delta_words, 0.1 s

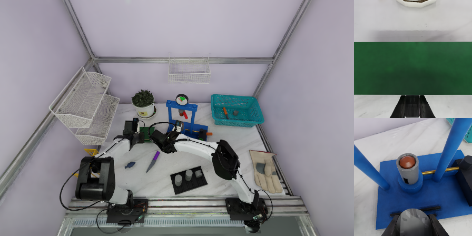R 6 748 474, 25 61 75, 93 5 -36, 36. L -239 788 490, -2 80 60, 100 1 1, 16. Camera 869, 0 77 63, 100 0 0

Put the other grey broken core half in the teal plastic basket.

R right 24 up 31 near 23 tipnear 1 cw 1 tipleft 1 close 6 L left 2 up 22 away 24 tipaway 3 close 1
